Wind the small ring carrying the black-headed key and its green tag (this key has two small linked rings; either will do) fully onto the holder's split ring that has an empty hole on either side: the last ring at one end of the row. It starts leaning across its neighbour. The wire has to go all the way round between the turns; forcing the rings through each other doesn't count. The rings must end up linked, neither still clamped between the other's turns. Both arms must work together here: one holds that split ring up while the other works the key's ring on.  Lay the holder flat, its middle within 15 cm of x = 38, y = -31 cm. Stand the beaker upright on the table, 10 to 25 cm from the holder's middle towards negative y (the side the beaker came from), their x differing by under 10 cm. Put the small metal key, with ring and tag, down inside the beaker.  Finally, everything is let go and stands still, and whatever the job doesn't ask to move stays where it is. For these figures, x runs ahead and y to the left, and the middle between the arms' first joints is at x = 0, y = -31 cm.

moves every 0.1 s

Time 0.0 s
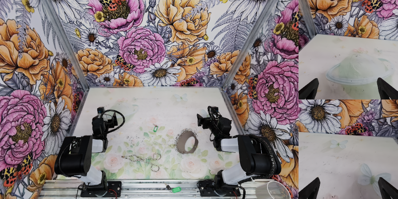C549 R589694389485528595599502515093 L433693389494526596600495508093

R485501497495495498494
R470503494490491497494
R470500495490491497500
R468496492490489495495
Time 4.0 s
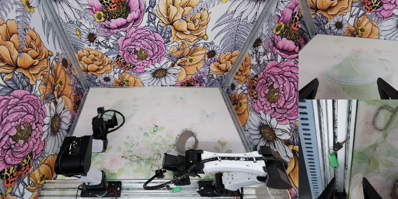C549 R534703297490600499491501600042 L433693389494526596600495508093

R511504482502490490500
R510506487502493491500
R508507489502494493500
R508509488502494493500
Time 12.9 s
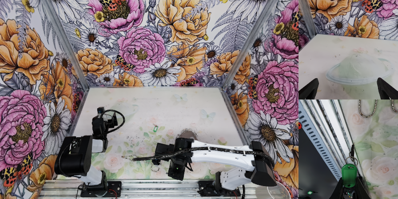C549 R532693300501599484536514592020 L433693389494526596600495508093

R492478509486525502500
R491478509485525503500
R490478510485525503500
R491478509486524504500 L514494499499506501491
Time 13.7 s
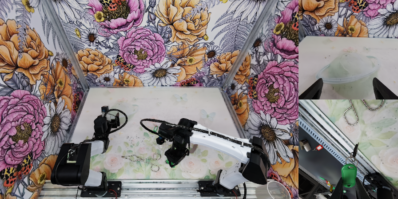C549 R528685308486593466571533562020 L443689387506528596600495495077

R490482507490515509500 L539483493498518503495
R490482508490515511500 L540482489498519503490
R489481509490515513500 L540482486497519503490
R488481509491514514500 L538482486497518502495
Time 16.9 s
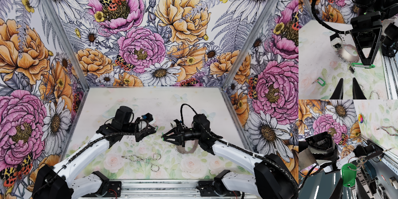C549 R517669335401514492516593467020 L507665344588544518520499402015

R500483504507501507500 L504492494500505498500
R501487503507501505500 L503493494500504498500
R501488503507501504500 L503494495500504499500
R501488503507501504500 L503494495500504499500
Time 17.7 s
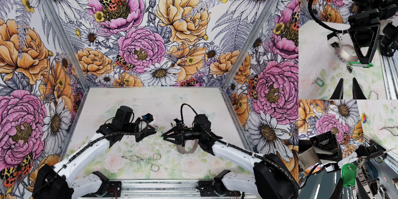C549 R517667335401512493514593467020 L508665343588544516519498402015

R501490502506501503500 L503493497501503498500
R501491502506501503500 L503493497501503498500
R501491502506501503500 L503493497501503498500
R501491502506500503500 L503493497501503498500
R502491502506500503500 L503493497501503498500
R501491502506501503500 L503493497501503498500
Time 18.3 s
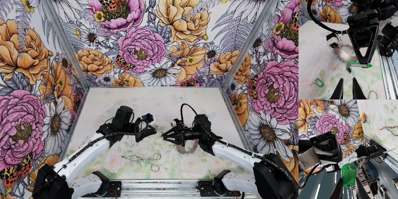C549 R517667335401512493514593467020 L508665343589544515518498402015

R501490502506501503500 L503494498
R501491502506501503500 L502495499
R502491502506501503500 L501497499
R501490502506500503500 L501497500
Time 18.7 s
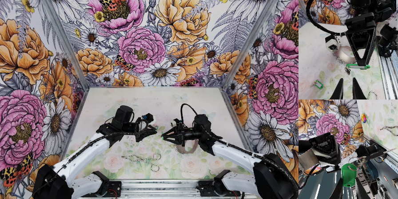C549 R517667335401512493514593467020 L508664342589543514516499401015

R501490502506500503500 L501498500
R501490502506501503500 L501498500
R501491502506501503500 L501498500
R501491502506501503500 L500498500
R501491502506501503500
R501490502506500503500
R502490502506500503500 L502499502500505504500
R501490502506500503500 L504500503501509508500
R501491502506501503500 L505503504500513512500
R501491502506501503500 L503509500499515514500
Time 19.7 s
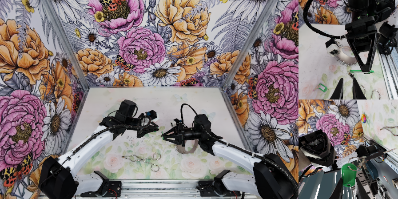C549 R517667335401512493514593467020 L511662345587548508508502400015

R501491502506501503500 L500513497498515515500
R501491502506501503500 L499515494498516516500
R501490502506500503500 L498514493498516516500
R501491502506500503500 L498513492497517516500
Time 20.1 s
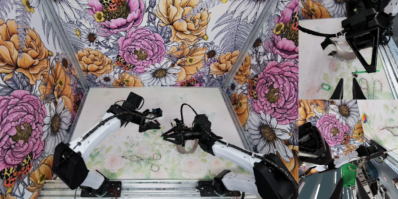C549 R517667335401512493514594467020 L513662348581559496492504400015

R501491502506500503500 L497514492497516517500
R501491502506501503500 L496516492497516518500
R501491502506501503500 L493516491497511515500
R501492502506501503500 L490515490496506511500
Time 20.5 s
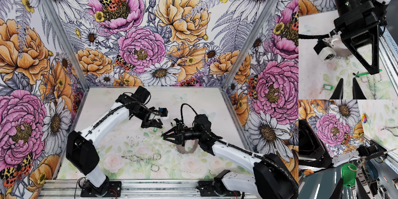C549 R517667335401512493513594468020 L515663348573567486477503403015

R502492502505500503500 L488513490496502508500
R502492501505500503500 L490510493497501506500
R502493502505500502500 L492508495497500505500
R501493501505500502500 L493508496497500505500
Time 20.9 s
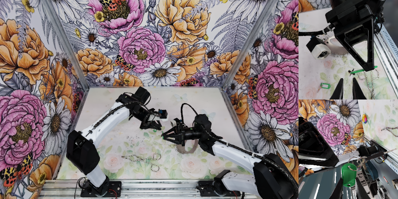C549 R517667336401511493513594468020 L514664347571569483475502403015

R501493501505500502500 L494507496497499505500
R501493501505500502500 L494507497497499505500
R501493501505500502500 L494507497498499504500
R501493501505500502500 L494506498498499504500
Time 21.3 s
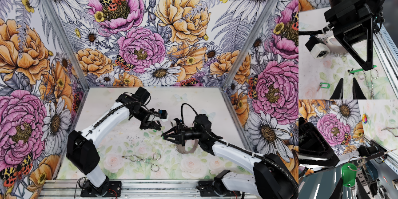C549 R517667336401511493513594469020 L514664346571569483475502403015

R501493501504500502500 L495507497498499504500
R501493501504500502500 L495507497498499504500
R501493500504500502500 L494507498498499504500
R500494500503500502500 L494507498497499504500
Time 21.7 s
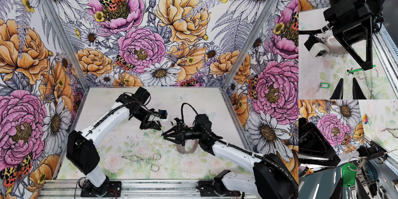C549 R517667336401511494512594470020 L514664347570569483475502403015

R500494500503500502500 L495507498498499504500
R500494500503500502500 L495507497497499504500
R500495499 L495507497497499504500
R501496499 L494507498497499504500
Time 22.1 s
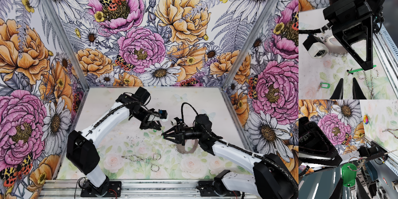C549 R517666336401510494512595471020 L514664347570569483475502403015

R501496499 L495507497497499504500
R501496499 L495507497497499504500
R501497499 L495507497497499504500
R501497499 L495507498497499504500
R501497499 L495507497497499504500
R501497499 L495506497498499504500
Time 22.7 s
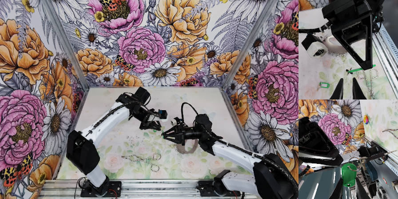C549 R517666336401510494512595471020 L514665346570569483475501403015

R501497499 L496506498498499503500
R501497499 L496505498498499503500
R500498499 L496505498498499503500
L496505498498499503500
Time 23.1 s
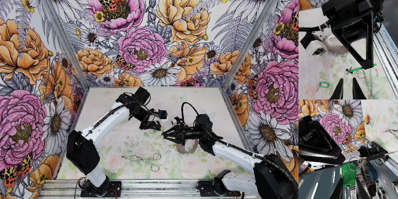C549 R517665336401509494511596473020 L514665346570569483475501403015

L496505498498499503500
L496505498498499503500
L496505498498499503500
L496505498498499503500
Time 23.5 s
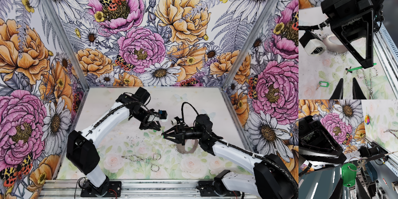C549 R517665336401509494511596473020 L513665346569570483475501403015

L497504498
L498503499
L499503499
L500502499
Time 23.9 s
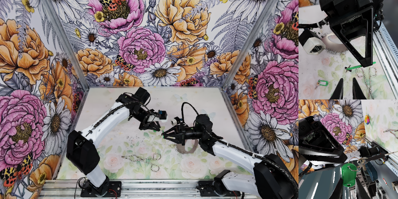C549 R517665336401509494511595472020 L513666346568571483476500403015

L500502499
L499502500
L501504499
L504506499
L505507499
L506509499
L506512499
L505512499
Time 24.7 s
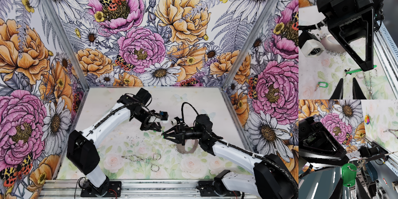C549 R517665336401509494511595472020 L514667345568571483475500403015

L504510500
L503507501
L502507501
L501507500
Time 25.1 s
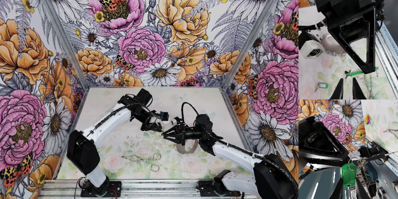C549 R517665336401509494511595472020 L515667345568571483475501403015

L501507500
L501507500
L501507500
L501507500
L501507500
L501507499
L501506499
L500504500
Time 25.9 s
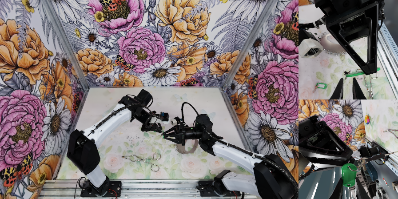C549 R517665336401509494511595472020 L515668345568571483476499403015

hold
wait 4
L500503500
L500504499
L500503500
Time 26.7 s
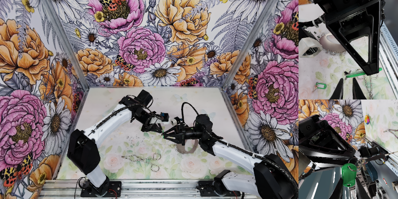C549 R517665336401509494511595472020 L515669345568571482476499403015

hold
hold
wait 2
L500499500500500500495
L500499500500500500495
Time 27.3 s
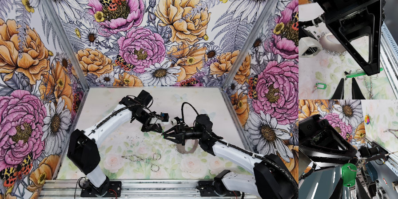C549 R517665336401509494511595472020 L515670345568571482476499403012

hold
hold
hold
hold
L500499500500500500495
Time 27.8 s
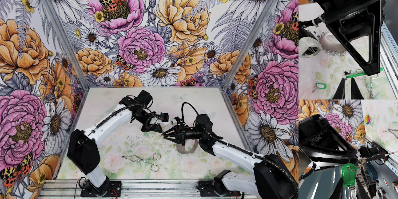C549 R517665336401509494511595472020 L515670345568571482476499403008

L500499500500500500495
L500499500500500500495
hold
hold
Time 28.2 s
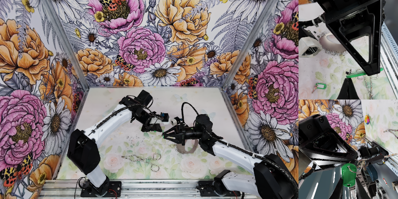C549 R517665336401509494511595472020 L515670345568571482476499403002

hold
hold
L500499499500500500505
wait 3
R502500500
R503500499
R503501498
R504502499
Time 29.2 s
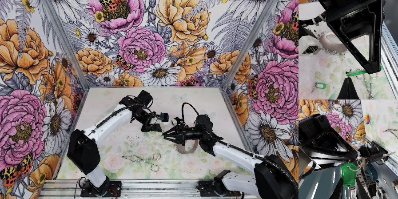C549 R518665336401509494511596472020 L515670345568571482476498403002

R505502499
R505503499
R504503500500500500514
R503502501500500500506
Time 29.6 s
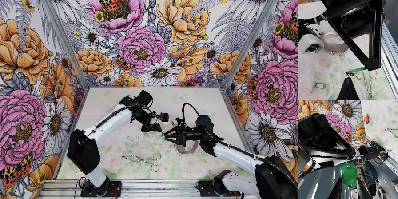C549 R519666335401509494511595472027 L515670345568572482476498403002

R502501501
hold
hold
hold
hold
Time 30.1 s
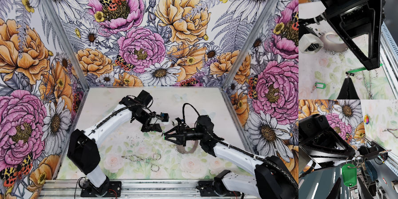C549 R519666335401509495510595472026 L515670345568572482476498403002

R503503500500499500508
R505504500500499500508
R508505500
R510504500
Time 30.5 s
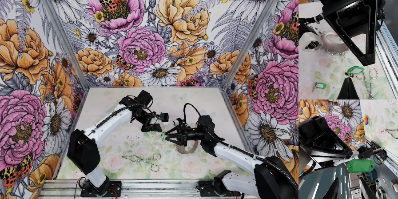C549 R521667336401509495510595471033 L515670345568572482476498403002

R509502499
R508500498
R508499496
R509500497
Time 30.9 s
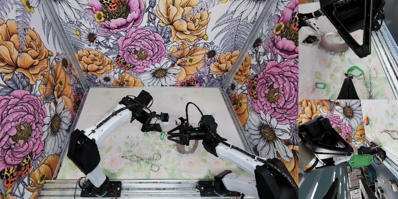C549 R524666336400508495509596473033 L515670345568571482476499403002

R509501497
R506502497498498498500
R503503497498498498500
R501502497
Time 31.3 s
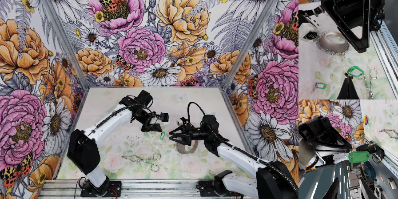C549 R526667336401509495510596473033 L515670345568571482476499403002

hold
hold
R500498500
R500498500
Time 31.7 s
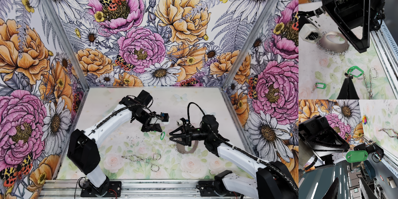C549 R526667336401510494511595472033 L515670345568571482476499403002

R500497500
R500497500
R500496500
R500496501
R499497501
R499497501
R499496501
R499497501
R499496501
R499497501
R499497501
R499496501
R499496501
R499497501
R499497501
R499497501
R499497501
R499497501
R499497501
R499496501 L493497497505497503500
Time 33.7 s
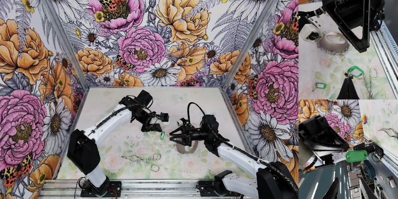C549 R526667336401510494511595472033 L515669345568572483476499403002

R499497501 L485494493511494507500
L481493492514491512500
L479498493514489515500
L481506498511487517500
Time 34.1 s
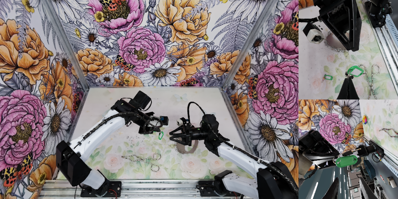C549 R526666336401510494511595472033 L512662341565576498480515403002

L481514500509485520500
L482516501508485521500
L483515502508484521500
L483512504508484520500
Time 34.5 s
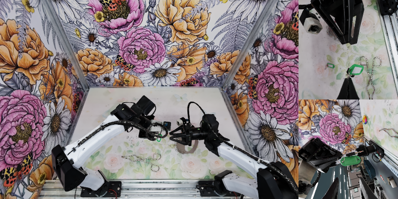C549 R526666336401510494511595472033 L510664339551585512487521403002

L484507505509483519500
L485502506511483518500
L485501506512483517500
L484502506511483518500
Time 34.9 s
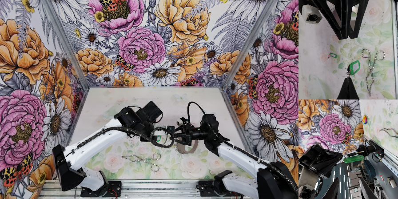C549 R526666336401510494511595472033 L508663337537589525493530405002

L484503507511483518500
L486503509508486514500
L489508510505489511500
L490510510503492509500
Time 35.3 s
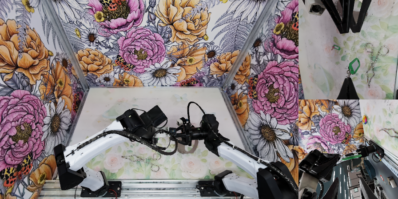C549 R526666336401510494511595472033 L506662337527590534498536407002

L493510509502494507500
L495509508501495506500
L497509507501496505500
L497509507501496505500
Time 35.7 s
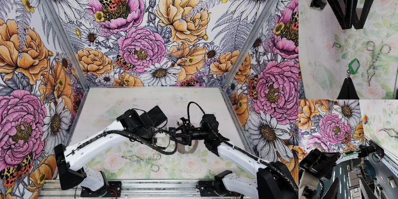C549 R526666336401510494511595472033 L505662337525590535499537407002

L498508507501497505500
L498508507501497504500
L498508507500497504500
L498508506500497504500
L498508506500497504500
L499508506500497504500
L499508506500497504500
L499508506500497504500
L499508506500497504500
L499508506500497504500
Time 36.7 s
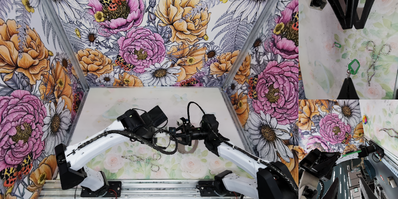C549 R526666336401510494511595472033 L505662338524590535500536407002

L498507505501498504500
L498504504501498503500
L497501502
L498501501
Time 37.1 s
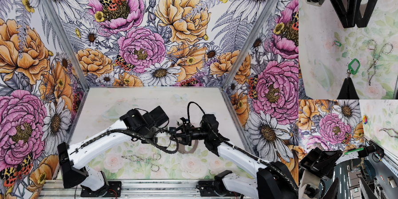C549 R526666336401510494511595472033 L505664339521591536500537407002

L499501501
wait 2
R501499501508501500500 L499501501501502493500
R502499502516502500500 L500501502501505486500
R502498504523503501496 L500500502501508480500
